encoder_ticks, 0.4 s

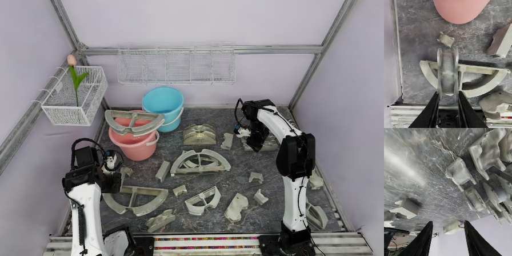R joints 12 127 115 -86 15 -42, 396 -265 96, -9 -28 -96, 81 -58 9, 52. L joints 22 55 53 -68 6 21, 190 356 155, 35 2 -93, 1 -100 -2, 31. Camera -122 62 864, 64 -1 -77, -1 -100 0
2180,3498,3356,1069,2220,1575,52,2294,2670,2648,1273,2121,2282,31

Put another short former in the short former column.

2164,3448,3321,1056,2114,1779,58,2061,2720,2741,1266,2075,2219,0
